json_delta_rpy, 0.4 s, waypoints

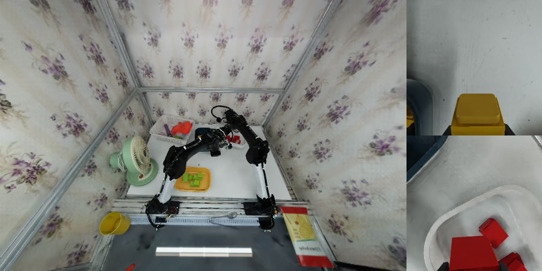R 538 -124 136, 44 12 -89, 69 -68 25, 32. L 326 -36 125, 19 -21 -96, -98 -12 -16, 31. Camera -148 66 854, 66 -1 -75, 1 -100 2

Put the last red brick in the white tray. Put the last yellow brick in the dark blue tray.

{"right": {"position": {"x": 48.9, "y": -29.1, "z": -45.4}, "rotation": {"roll": 4.4, "pitch": -4.4, "yaw": -12.8}, "grip": 0.00}, "left": {"position": {"x": 79.8, "y": 15.3, "z": 10.4}, "rotation": {"roll": -5.1, "pitch": -9.3, "yaw": 3.1}, "grip": 0.00}}
